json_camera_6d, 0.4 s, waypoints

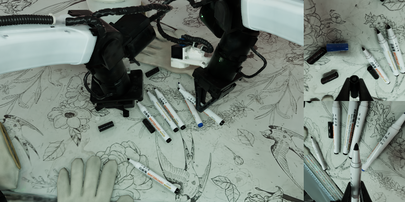R 108 8 728, -30 73 61, 64 -33 70, 12. L -56 11 745, 14 47 87, 99 -8 -12, 13. Camera 703, 0 -51 -86
{"right": {"position": [0.108, 0.008, 0.728], "rotation": [-0.711, -0.598, 0.369, 0.637, -0.326, 0.699], "gripper": 0.012}, "left": {"position": [-0.056, 0.011, 0.745], "rotation": [-0.014, -0.881, 0.474, 0.990, -0.079, -0.119], "gripper": 0.013}}

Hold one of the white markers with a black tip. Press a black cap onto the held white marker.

{"right": {"position": [0.106, 0.012, 0.714], "rotation": [-0.712, -0.608, 0.351, 0.606, -0.281, 0.744], "gripper": 0.000}, "left": {"position": [-0.033, -0.016, 0.740], "rotation": [-0.280, -0.874, 0.397, 0.874, -0.403, -0.271], "gripper": 0.000}}
